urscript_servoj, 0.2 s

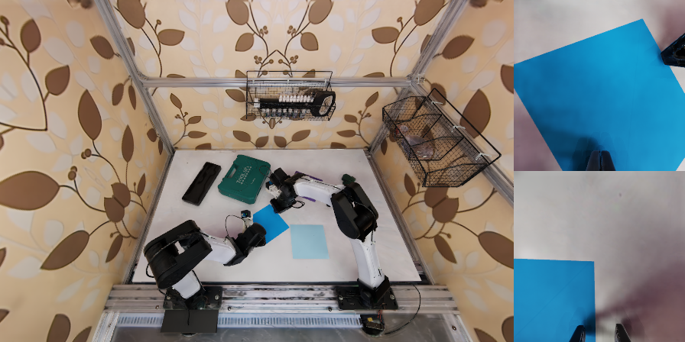R joints 36 126 91 -45 -7 4, 351 -16 16, 7 21 -98, 56 -82 -14, 22. L joints -53 92 23 21 -19 -55, 244 75 16, 64 -31 -71, 2 -91 41, 0. Camera -120 70 883, 63 1 -78, 0 -100 -1
servoj([0.6349, 2.1945, 1.5873, -0.7808, -0.1268, 0.0670]) # right
rq_move(193) # right
servoj([-0.9171, 1.6043, 0.4044, 0.3648, -0.3236, -0.9646]) # left
rq_move(255) # left

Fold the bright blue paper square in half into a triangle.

servoj([0.6689, 2.1999, 1.5981, -0.7958, -0.1702, 0.0809]) # right
rq_move(194) # right
servoj([-0.9182, 1.6215, 0.3982, 0.3664, -0.3249, -0.9610]) # left
